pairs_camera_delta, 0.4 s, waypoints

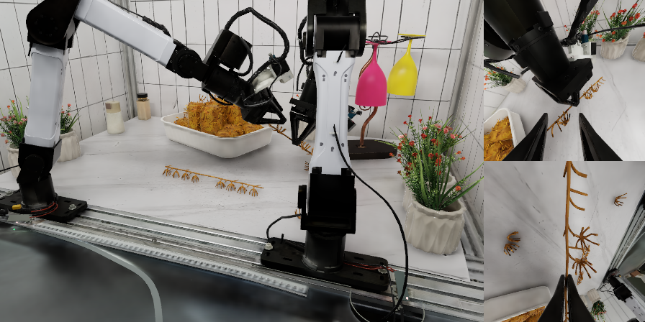R 133 -51 863, -33 93 16, -47 -1 -88, 3. L 86 -109 839, 82 38 44, 10 64 -76, 41. Camera 385, -1 -93 -37

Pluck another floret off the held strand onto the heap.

R: position x=+0 y=+0 z=+0 rotation rx=+0.0 ry=-0.3 rz=-0.3 grip=-3 | L: position x=+5 y=+19 z=+14 rotation rx=-0.8 ry=-1.2 rz=+1.8 grip=+1
